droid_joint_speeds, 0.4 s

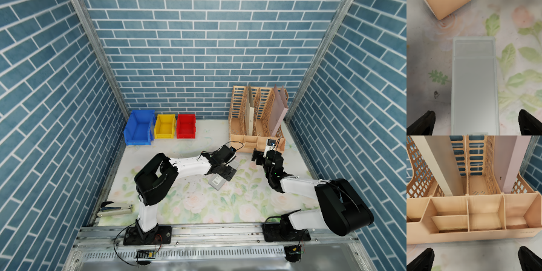R joints 15 76 21 34 24 8, 364 -273 124, 93 -16 -33, -16 -99 2, 88. L joints -53 108 71 -20 -6 -9, 291 -57 70, 40 -37 -84, -67 -74 1, 87. Camera -165 75 848, 67 -2 -75, -2 -100 1

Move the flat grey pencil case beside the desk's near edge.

[0.31, 0.02, 0.45, -1.01, 0.24, 0.58, 0.00, 0.25, -0.40, -0.32, -0.13, 0.28, -0.03, 0.07]
